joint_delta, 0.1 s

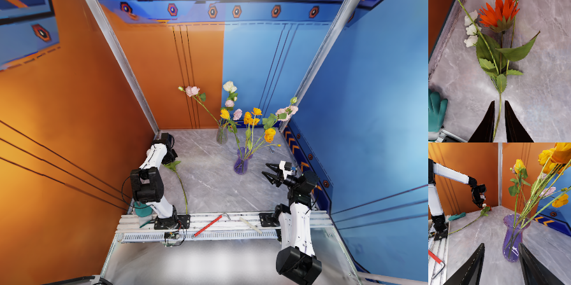R joints -27 30 19 8 -82 -1, 198 -219 252, 57 82 -1, 82 -57 1, 56. L joints 5 97 78 -60 -8 -29, 345 356 116, 19 15 -97, 57 -82 -2, 17. Camera -133 59 878, 64 -1 -77, -2 -100 -1

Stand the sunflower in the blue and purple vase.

R500500500500500500499 L506487465576482516499
